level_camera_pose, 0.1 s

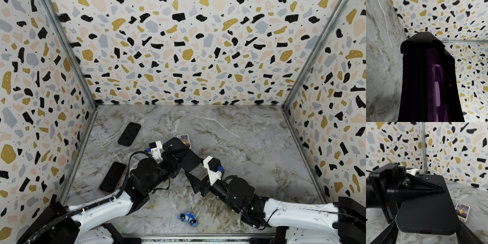R 53 660 354, -71 5 70, 71 6 71, 73. L 16 655 413, 71 5 71, 3 -100 4, 9. Camera 889, 1 76 65, 100 -1 0
R513665338429505570571506571073 L504664353571505571503400504009

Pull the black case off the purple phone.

R513663338429502570570513570062 L504662353571502571501400502000
